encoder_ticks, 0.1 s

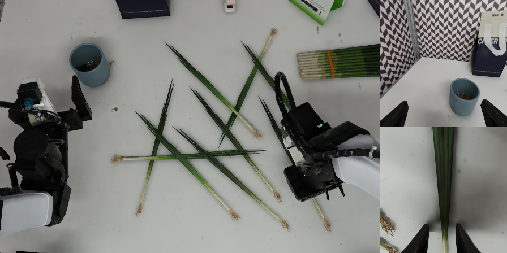R joints 29 92 47 -46 0 6, 209 -186 13, -3 -2 -100, 40 -92 0, 30. L joints -3 86 12 69 -14 -2, 364 330 143, 98 20 -9, 21 -98 2, 94. Camera 12 -1 876, 35 7 -93, 4 -100 -6
2379,3096,2588,1519,2048,2115,30,2012,3022,2183,2835,1885,2024,94

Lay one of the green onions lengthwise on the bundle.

2375,3108,2586,1529,2050,2105,4,2012,3022,2183,2835,1885,2024,94
